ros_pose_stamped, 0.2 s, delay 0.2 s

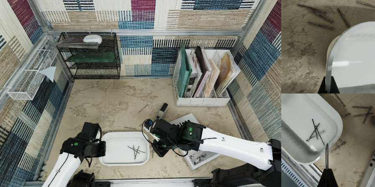R 147 -12 179, 22 36 -91, 69 -72 -12, 2. L 158 251 101, 28 -15 -95, -1 -99 15, 4. Camera -112 62 886, 62 -2 -78, -2 -100 0
right_pose: {position: {x: 0.1474, y: -0.0125, z: 0.1793}, orientation: {x: -0.911, y: -0.352, z: -0.173, w: 0.131}}
right_gripper: {position: 0.0021}
left_pose: {position: {x: 0.1577, y: 0.2507, z: 0.1006}, orientation: {x: 0.987, y: 0.007, z: 0.139, w: 0.076}}
left_gripper: {position: 0.0042}

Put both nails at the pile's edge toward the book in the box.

right_pose: {position: {x: 0.1629, y: 0.0828, z: 0.1041}, orientation: {x: -0.938, y: -0.271, z: -0.134, w: 0.167}}
right_gripper: {position: 0.0000}
left_pose: {position: {x: 0.1576, y: 0.2505, z: 0.1004}, orientation: {x: 0.987, y: 0.007, z: 0.139, w: 0.076}}
left_gripper: {position: 0.0000}
